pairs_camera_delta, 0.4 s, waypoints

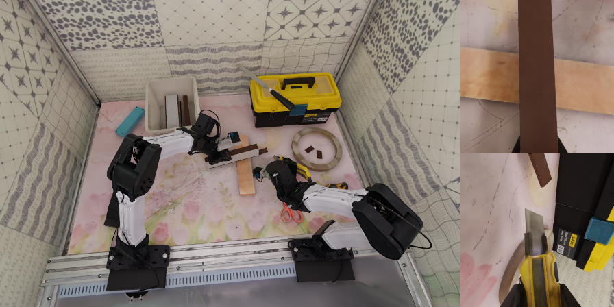R 211 40 946, 20 -46 86, -3 -88 -47, 33. L -10 11 1008, 62 29 73, 22 82 -52, 22. Camera 920, 0 -52 -85

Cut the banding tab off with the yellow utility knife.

R: position x=-16 y=-31 z=-8 rotation rx=+12.7 ry=+10.5 rz=-8.2 grip=-33 | L: position x=+2 y=-1 z=+0 rotation rx=+1.3 ry=+0.6 rz=+0.2 grip=-22
